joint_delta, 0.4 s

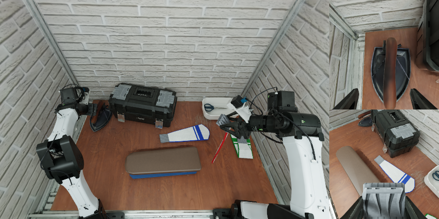R joints -6 78 103 -82 -43 -47, 287 -223 369, 47 63 -62, 80 -59 0, 56. L joints 18 118 104 -35 9 20, 536 449 168, 66 4 -75, -6 -99 -11, 69. Camera -44 44 864, 63 -4 -78, -3 -100 2

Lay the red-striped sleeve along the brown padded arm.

R662553373522443295496 L512616699270534539495
